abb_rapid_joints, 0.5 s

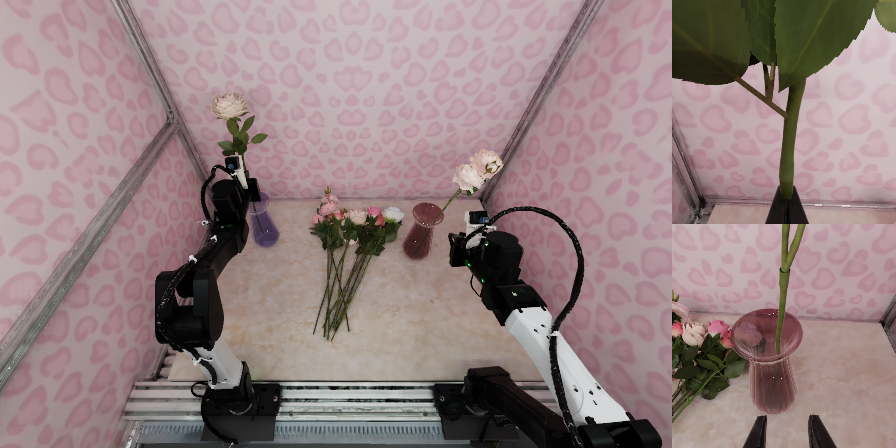R joints 5 55 44 -11 0 0, 346 -278 270, 93 8 -37, 8 -100 -1, 25. L joints 3 99 71 27 1 1, 552 329 324, 100 4 -3, 4 -100 -1, 2. Camera -117 43 885, 64 1 -77, 0 -100 -2
T_ROB_R: MoveAbsJ [4.8,54.7,44.0,-10.7,-0.1,0.4], vmax, fine, tool0;
T_ROB_R: g_MoveTo 24.8;
T_ROB_L: MoveAbsJ [2.6,99.2,71.1,27.4,0.6,0.6], vmax, fine, tool0;
T_ROB_L: g_MoveTo 2.1;

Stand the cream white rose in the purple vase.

T_ROB_R: g_MoveTo 26.0;
T_ROB_L: MoveAbsJ [2.6,105.9,60.2,48.1,0.2,-1.6], vmax, fine, tool0;
T_ROB_L: g_MoveTo 0.0;
